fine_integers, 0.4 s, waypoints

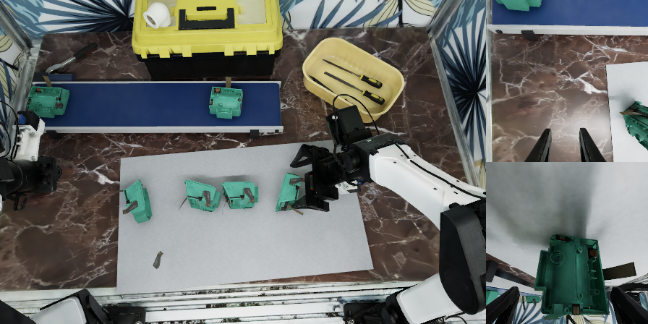R 280 -119 70, 3 57 -82, -100 3 -1, 92. L 288 393 143, 42 -1 -91, 0 -100 1, 31. Camera -4 6 871, 39 -1 -92, -2 -100 0
27984,-11868,6981,-18468,18963,5625,9215,28796,39328,14344,30549,1,6756,3061

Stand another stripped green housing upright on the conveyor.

27825,-11228,5206,-18466,19070,5698,8162,28800,39315,14349,30537,10,6760,3100
